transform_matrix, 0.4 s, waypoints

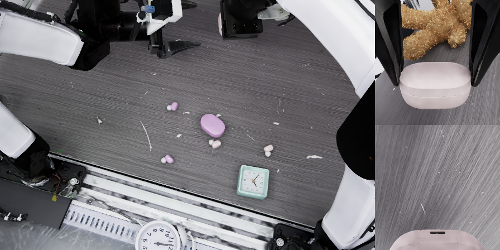R 367 -12 182, 34 25 -91, -85 -33 -41, 58. L 343 60 174, 42 -89 -15, -85 -33 -41, 78. Camera -96 -56 703, 38 11 -92, 28 -96 0
right matrix: 0.406 -0.848 0.340 0.367 -0.908 -0.333 0.253 -0.012 -0.101 -0.411 -0.906 0.182; gripper: 0.058
left matrix: -0.321 -0.849 0.420 0.343 -0.303 -0.328 -0.895 0.060 0.897 -0.415 -0.152 0.174; gripper: 0.078

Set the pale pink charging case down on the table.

right gripper: 0.053
left matrix: -0.312 -0.843 0.438 0.362 -0.309 -0.346 -0.886 0.035 0.898 -0.412 -0.152 0.161
